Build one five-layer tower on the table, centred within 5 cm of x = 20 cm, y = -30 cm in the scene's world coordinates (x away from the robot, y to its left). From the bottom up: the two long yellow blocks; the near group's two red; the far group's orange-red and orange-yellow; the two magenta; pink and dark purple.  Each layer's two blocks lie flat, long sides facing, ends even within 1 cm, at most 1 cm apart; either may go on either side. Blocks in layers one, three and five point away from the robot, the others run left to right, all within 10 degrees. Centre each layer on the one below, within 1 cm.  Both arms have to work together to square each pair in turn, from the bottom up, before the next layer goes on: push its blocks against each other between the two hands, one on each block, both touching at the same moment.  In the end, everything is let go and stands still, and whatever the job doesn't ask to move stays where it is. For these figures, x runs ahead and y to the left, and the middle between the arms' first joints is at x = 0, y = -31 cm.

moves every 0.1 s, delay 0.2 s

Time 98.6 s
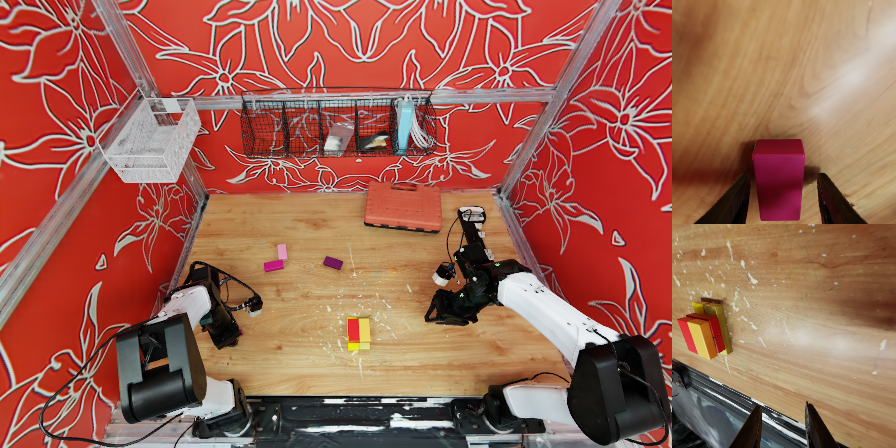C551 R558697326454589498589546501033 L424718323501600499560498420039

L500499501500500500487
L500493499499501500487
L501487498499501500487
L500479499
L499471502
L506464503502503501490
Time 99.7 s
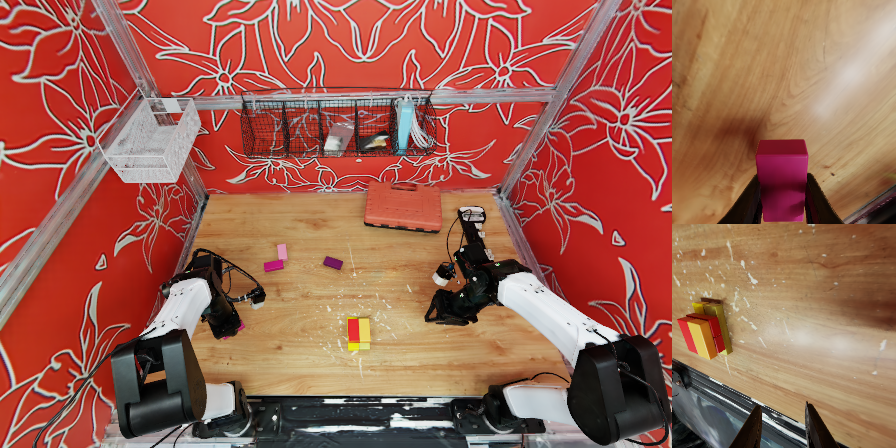C551 R558697326454589498589546501033 L429706325501600499555498417028

L541483500501505500490
L541483503502505500490
L542484504502505500490
L542485504502504500490
L542487504501504500490
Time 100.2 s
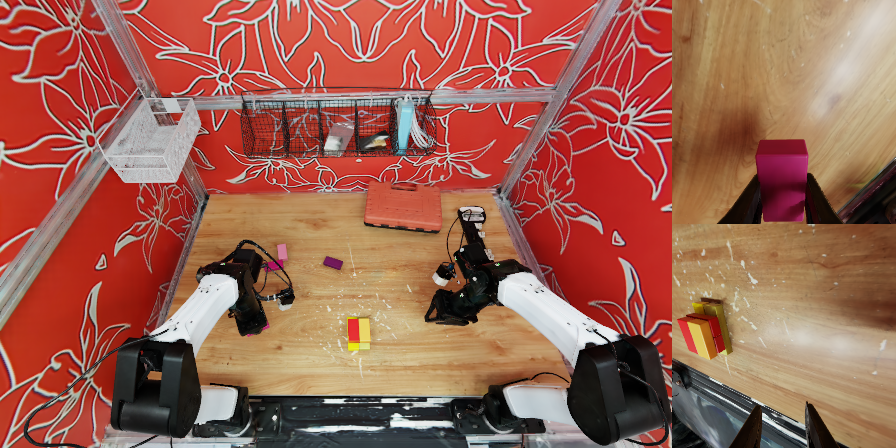C551 R558697326454589498589546501033 L447703325500600497542497409028

L542488503501504500490
L542488503501505500490
L542488504501505500490
L542488504501506500490
L542488504501506500490
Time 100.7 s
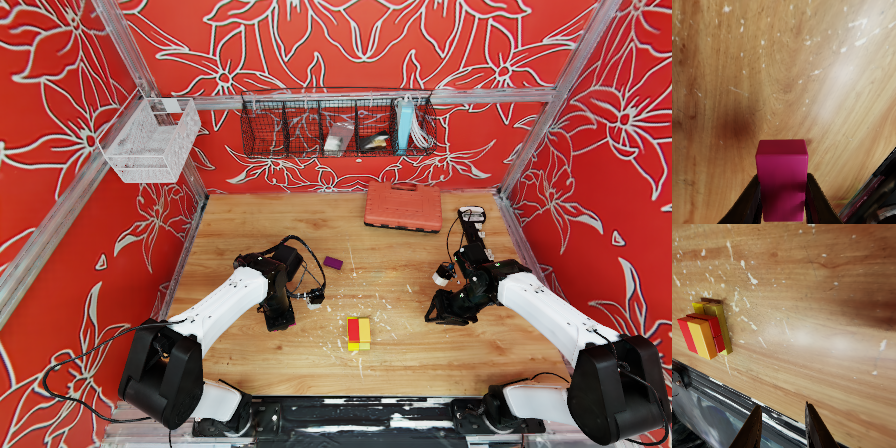C551 R558697326454589498589546501033 L465699326500600498532498405028

L542488503501506500490
L542489503501506500490
L542490503500506500490
L542491503500507500490
L542491503500507500490
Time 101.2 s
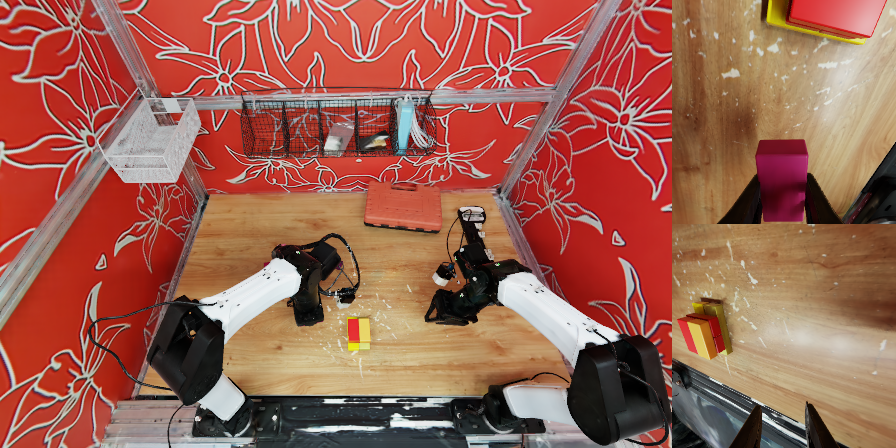C551 R558697326454589498589546501033 L483697328500600498521498402028

L542492502501508500490
L542493502501508500490
L541495502501508500490
L527496501500505500490
L523500501500505500490
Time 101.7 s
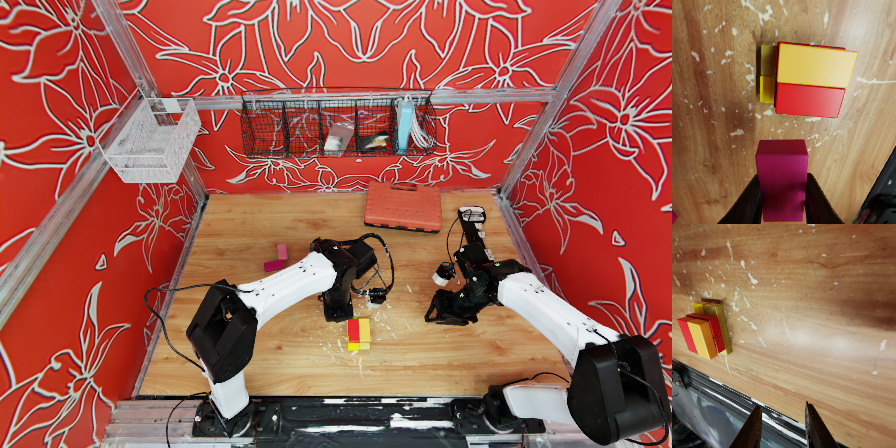C551 R558697326454589498589546501033 L501696330500600498510498401028

L520503500500505500490
L523505502501505500490
L518503501501505500490
L512504501502503499490
L508505502502502499490
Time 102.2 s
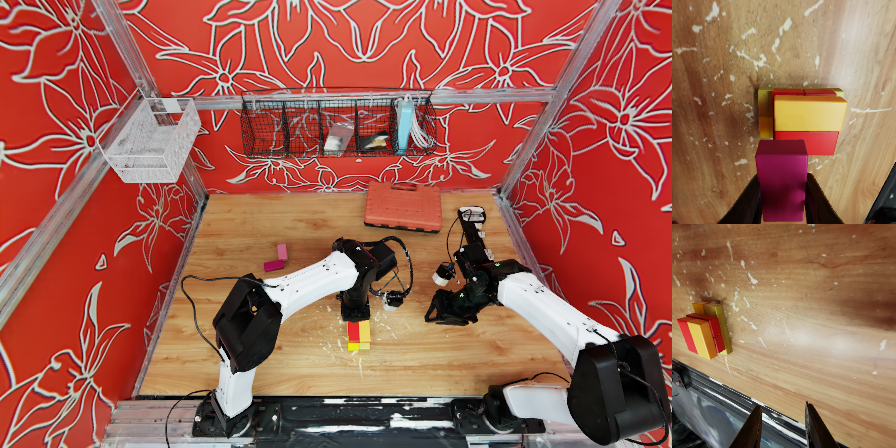C551 R558697326454589498589546501033 L510699330498600497504497400028

L506507503
L505510502
L504511501
L503511500
L503511499
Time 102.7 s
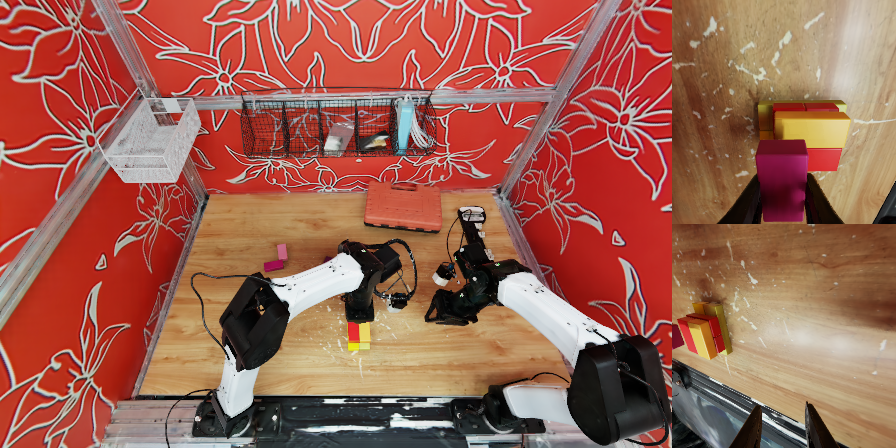C551 R558697326454589498589546501033 L512701330499600497503497400028

L503511499
L502508499
L502505500
L502502500
L501502500
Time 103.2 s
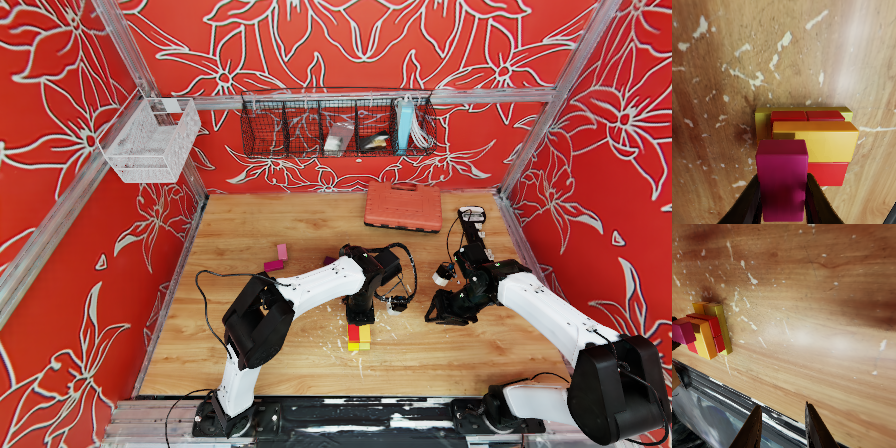C551 R558697326454589498589546501033 L512704330499600497502497400028

L501502499
L501502499
L500502499
hold
hold
hold
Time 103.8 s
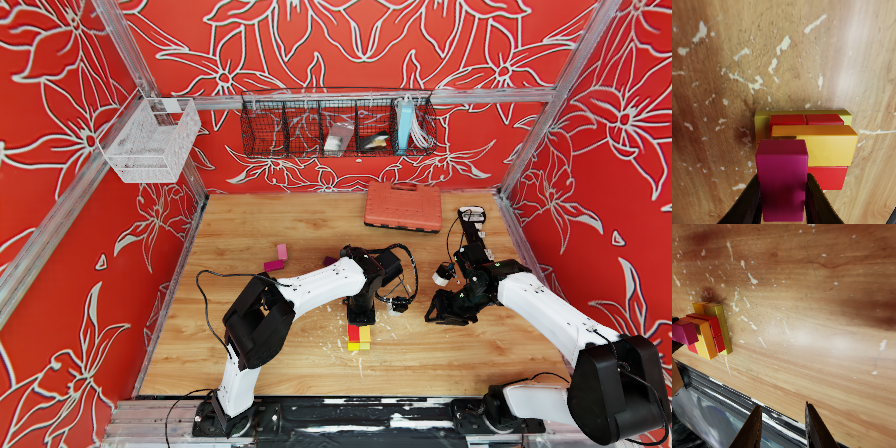C551 R558697326454589498589546501033 L513705330499600498502498400028

hold
hold
L500499501500500500514
L500498501500500499507
L500488500502500497500
L500478500503500495500
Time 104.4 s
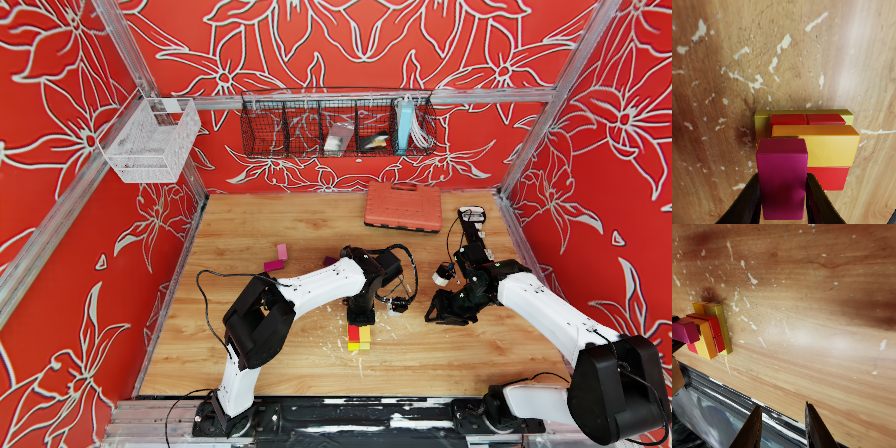C551 R558697326454589498589546501033 L513705330499600498502498400034

L500466501502500497500
L501454501501500498500
L493453509
L482459514
L467474517500498500500
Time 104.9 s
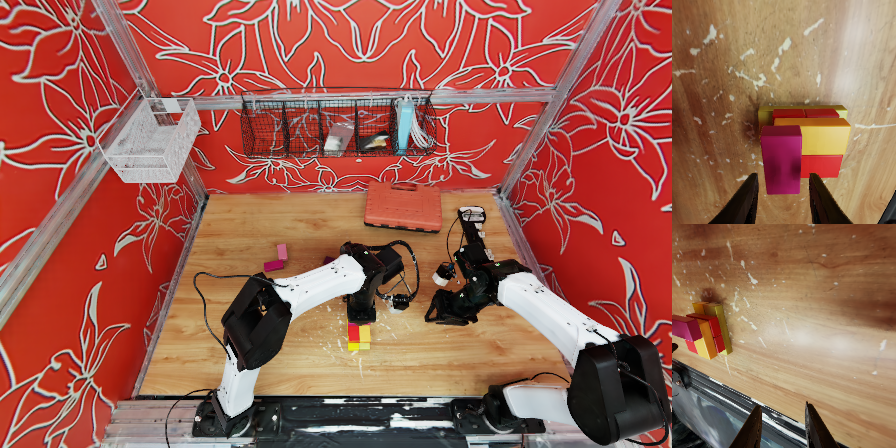C551 R558697326454589498589546501033 L514700331500600499502499400035

L460481523
L461484526501498498516
L461489525501499498516
L462491525501500498509
L463492525502500498500
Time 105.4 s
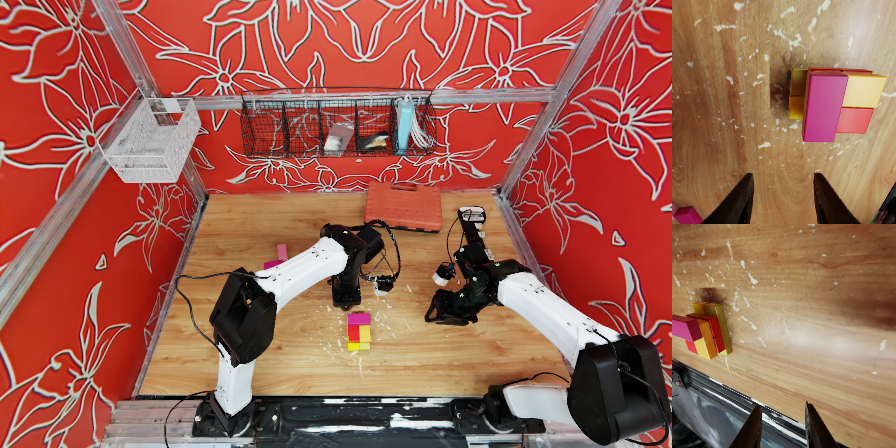C551 R558697326454589498589546501033 L503695339499600498507498400046

L465492526503500498500
L465492526503500498500
L466492527503500497500
L465493528503500498500
L465495528503500498500
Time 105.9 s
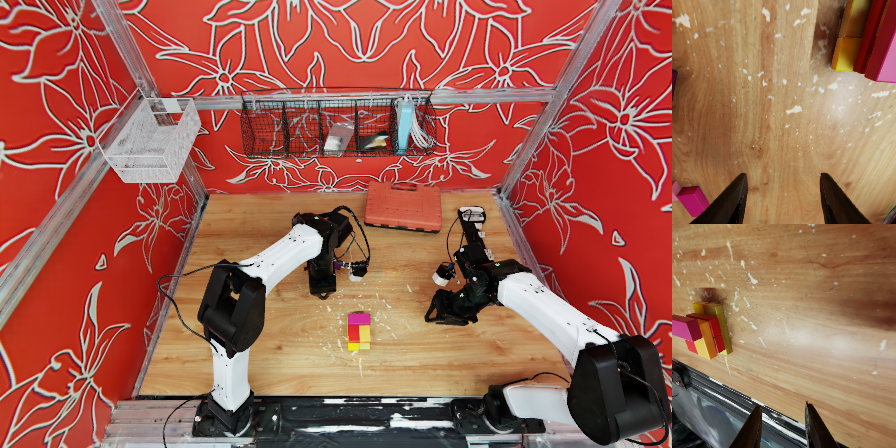C551 R558697326454589498589546501033 L487697349498600496513496401050

L466497528502500498500
L467498530502500498500
L467500532502500499500
L468499533502500499500
L467498532502500499500
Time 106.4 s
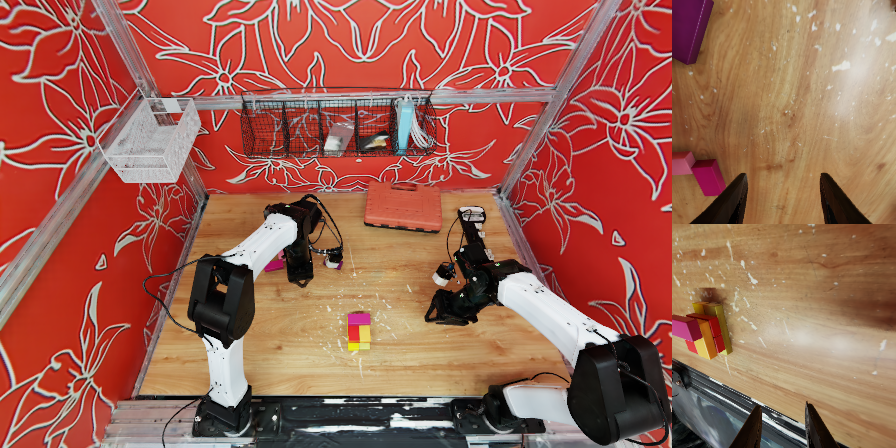C551 R558697326454589498589546501033 L472698359499600496518496402050

L466498532502500499500
L465499531502500499500
L466500529501500499500
L469500524501500499500
L476498518
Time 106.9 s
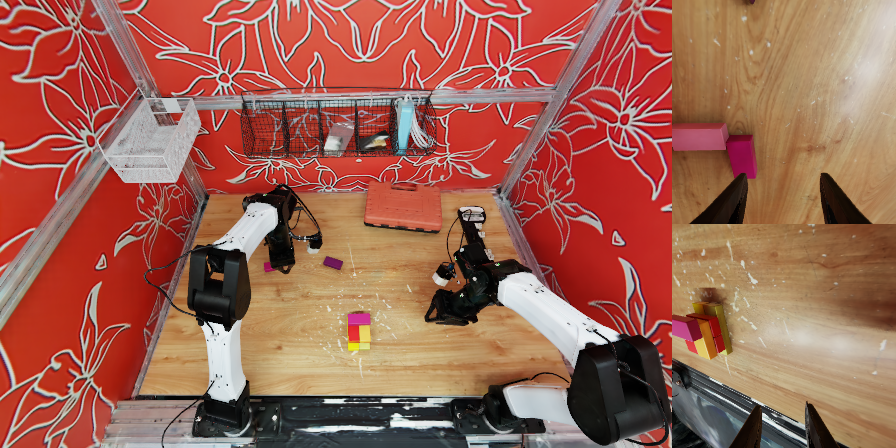C551 R558697326454589498589546501033 L458700371500600498522498402050

L481500513500501500500
L486501511
L487503509500500500500
L488503508
L489501509
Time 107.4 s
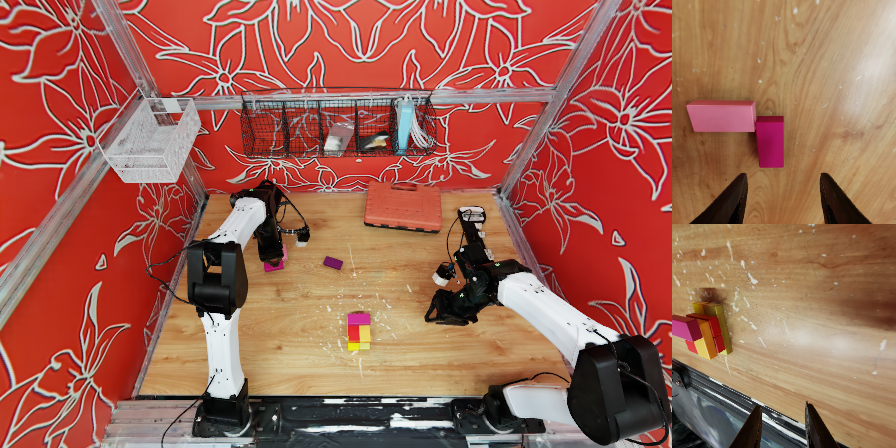C551 R558697326454589498589546501033 L450703378500600498523498403050

L491498509
L494499508
L496500507
L497503506
L497505505
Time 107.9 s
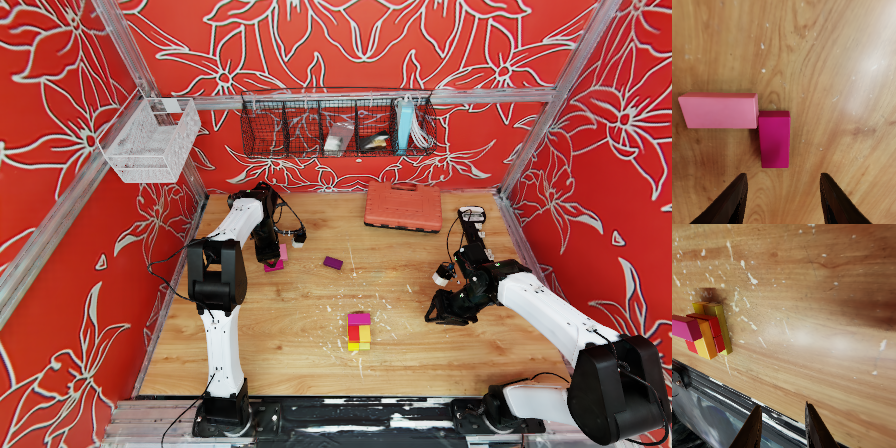C551 R558697326454589498589546501033 L447705379500600497524497403050

L497504503
L497503501
L497502500
L497501500
L497501499
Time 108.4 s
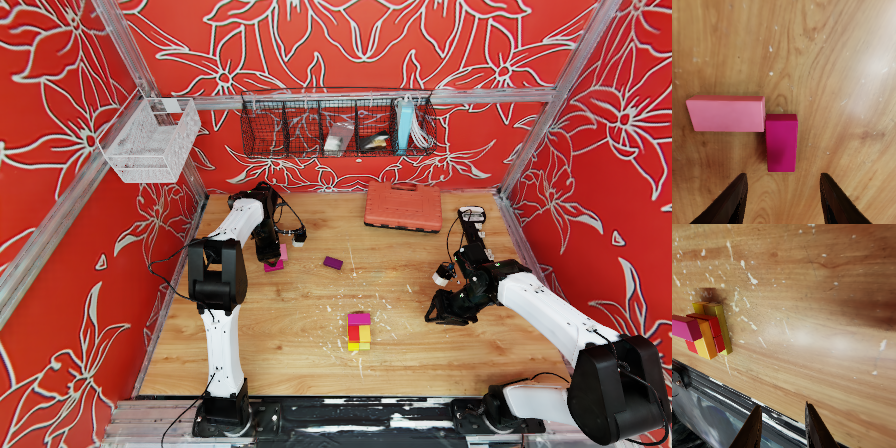C551 R558697326454589498589546501033 L448706380500600498524499403050

L497501499
L498501499
hold
hold
hold
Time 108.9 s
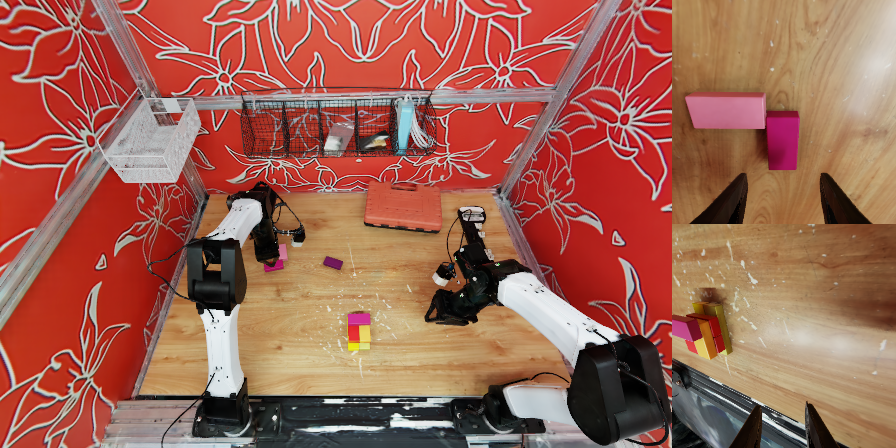C551 R558697326454589498589546501033 L447706380500600498524498403050

hold
L501509502
L501516503
L501518503
L501517503
L501512504
L501509504
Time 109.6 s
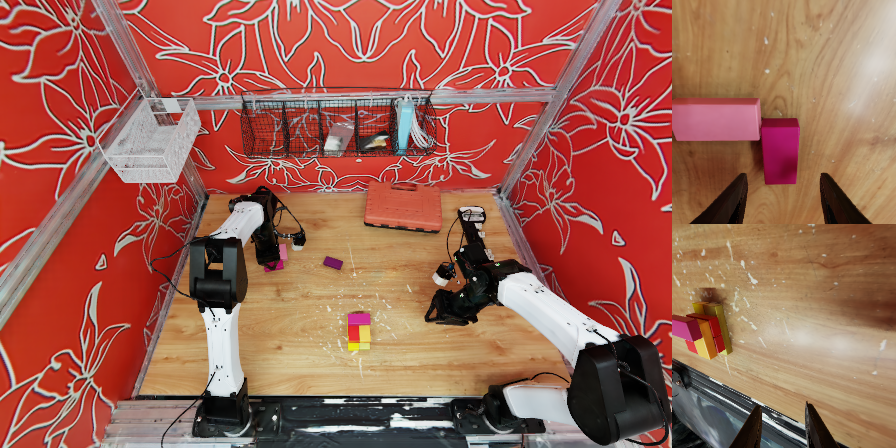C551 R558697326454589498589546501032 L446711380499600496524497403050

L501509503
L501506503
L501506503
L501506502
L501508501
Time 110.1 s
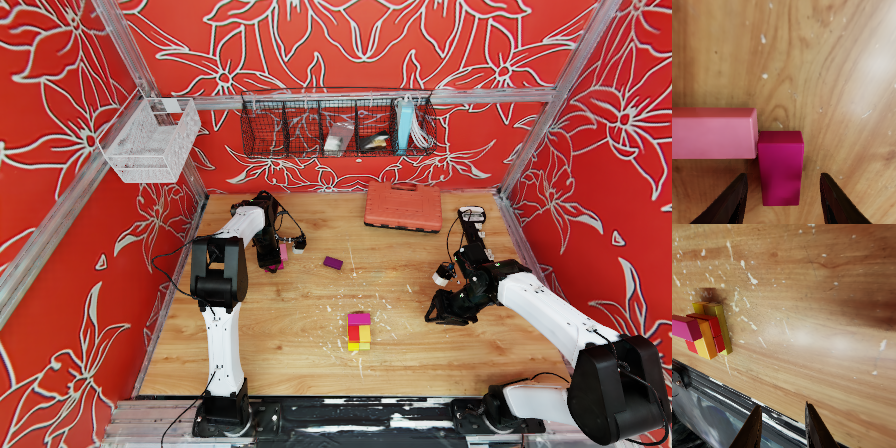C551 R558697326454589499589546501032 L446715380499600497524497403050

L501507501
L501503502
L501501503
L501499502
L501499502
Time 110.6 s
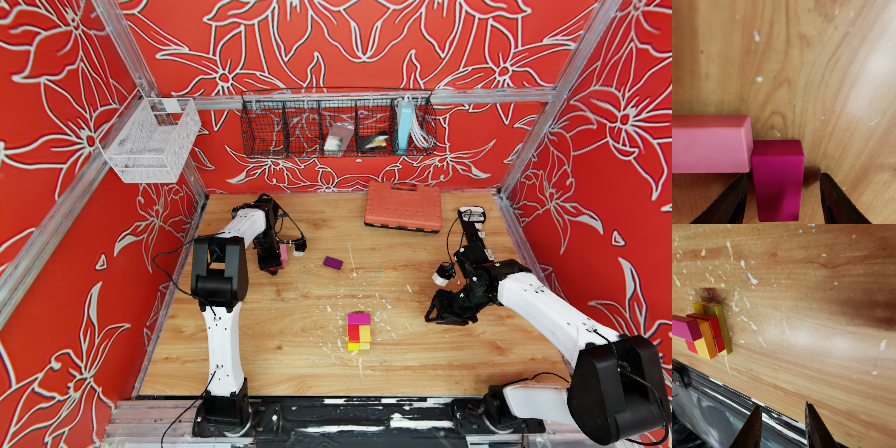C551 R558697326454589499589546501032 L446718379499600497524497403050

hold
hold
R500500502503492498500 L501500501500500499464
R500501504505485496500 L501500501500500499464
R501501507507478494500 L500500501500500499481
R500500509508475493500 L500499501500500500487
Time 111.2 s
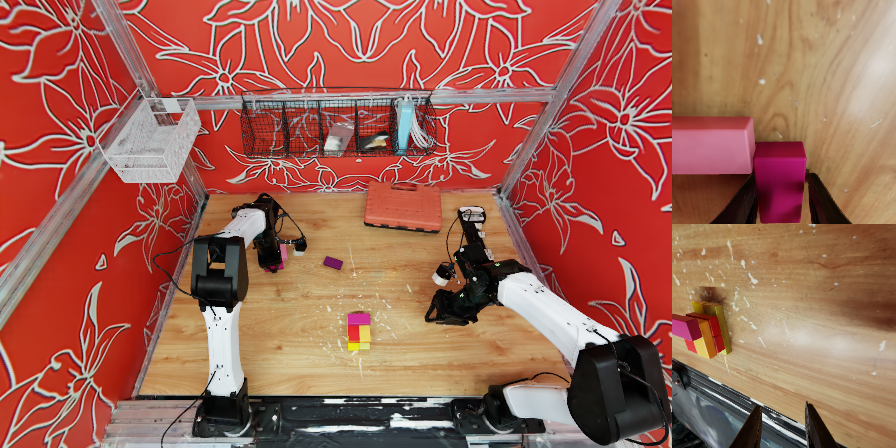C551 R558697326454589498589546503032 L447718380500600497524498403031

R501499509510473493500 L500493500499500500487
R501499508510472494500 L500487499499500500487
R502500507510472494500 L500479500
R502501508510472495500 L500471500
R501501508510472496500 L504465495
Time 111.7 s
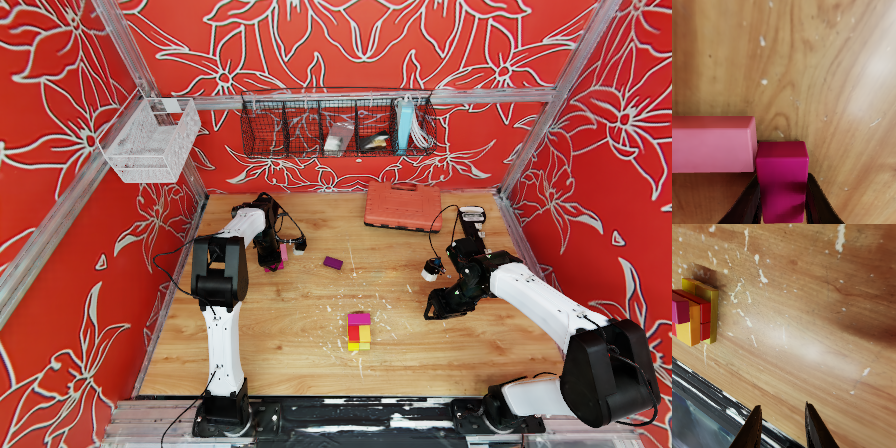C551 R558697329461592496586538533032 L447717380500600497523497403028

R501500508511472496500 L509462489500501500490
R500500509511471497500 L518465479500502500490
R500499509511471498500 L526464474502503500490
R500500510511471499500 L534466470503503500490
R499500510512472499500 L536471467502502500490
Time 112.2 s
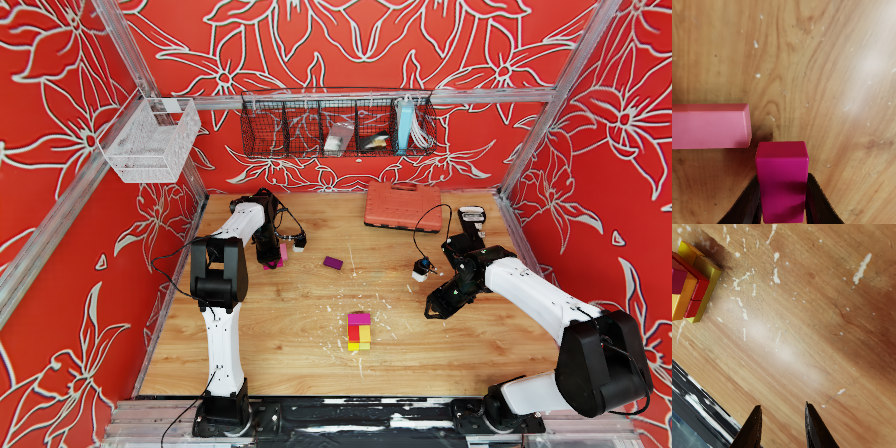C551 R559698331466594496572529563032 L448711378500600495522495403028

R499500511512472500500 L533477468502501500490
R499499513512472502500 L531480468
R498499514512471503500 L530480470503500500490
R497499514512471504500 L531480472504500499490
R498498514512472506500 L532479473505500499490
